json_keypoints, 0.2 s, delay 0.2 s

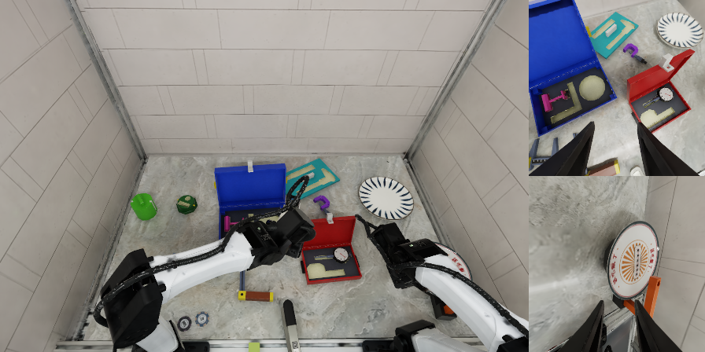R 181 -368 109, 20 -60 -78, 6 -78 62, 39. L 274 -7 170, 61 -26 -75, -38 -92 1, 57. Camera -122 66 886, 65 -1 -76, -1 -100 1
{"right": {"points": [156.2, -296.7, 202.4, 179.1, -345.3, 91.2, 182.4, -391.4, 127.5]}, "left": {"points": [200.9, 23.7, 259.9, 259.2, -43.0, 170.3, 288.4, 28.0, 169.4]}}

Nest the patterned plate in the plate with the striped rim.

{"right": {"points": [142.2, -280.2, 155.0, 172.7, -356.6, 62.9, 180.2, -389.0, 110.7]}, "left": {"points": [196.4, 29.5, 263.1, 251.2, -38.3, 172.3, 282.5, 31.3, 171.3]}}
